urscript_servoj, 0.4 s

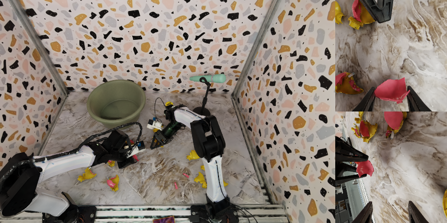R joints 23 124 91 -67 -49 -27, 294 -42 72, -39 65 -65, 55 -41 -73, 50. L joints -41 82 43 -19 8 27, 236 63 65, 30 -45 -84, -92 -36 -13, 44. Camera -161 -72 876, 65 -4 -76, -2 -100 3
servoj([0.4091, 2.1624, 1.5891, -1.1649, -0.8514, -0.4637]) # right
rq_move(116) # right
servoj([-0.7164, 1.4376, 0.7559, -0.3399, 0.1462, 0.4762]) # left
rq_move(134) # left

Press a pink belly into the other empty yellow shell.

servoj([0.1910, 2.0184, 1.5609, -1.1949, -0.2829, -0.9487]) # right
rq_move(106) # right
servoj([-0.4522, 1.3977, 1.0645, -1.0762, 0.0010, 0.4071]) # left
rq_move(255) # left
